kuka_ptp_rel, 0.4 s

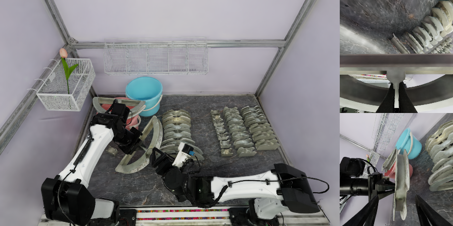R joints 83 90 55 18 53 73, 190 95 236, 88 45 -17, 10 -52 -85, 68. L joints -12 79 73 -73 27 -61, 243 175 188, 7 -49 -87, 72 -57 38, 8. Camera -122 62 864, 64 -1 -77, -1 -100 0

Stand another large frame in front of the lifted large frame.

R: PTP_REL {A1 0.00, A2 0.03, A3 0.02, A4 -0.04, A5 -0.10, A6 -0.14}
R: GRIP(69.2)
L: PTP_REL {A1 -0.06, A2 0.03, A3 -0.14, A4 0.32, A5 0.13, A6 -0.40}
L: GRIP(0.0)
